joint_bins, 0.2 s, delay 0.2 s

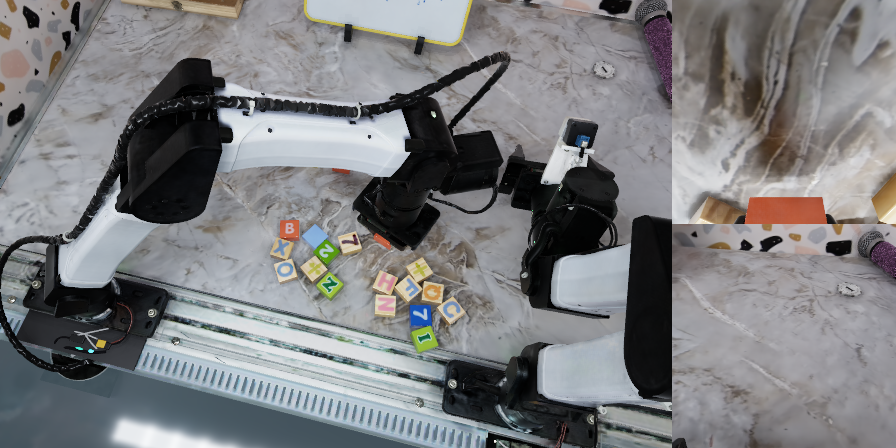R joints 3 86 9 58 5 -3, 346 -300 82, 95 -3 -32, -1 -100 8, 94. L joints -65 131 109 -70 0 -42, 186 -87 39, -2 4 -100, -39 -92 -3, 29. Camera -103 -76 697, 40 9 -91, 23 -97 0

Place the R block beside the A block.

128 128 128 128 128 128 255 128 128 129 128 128 128 49
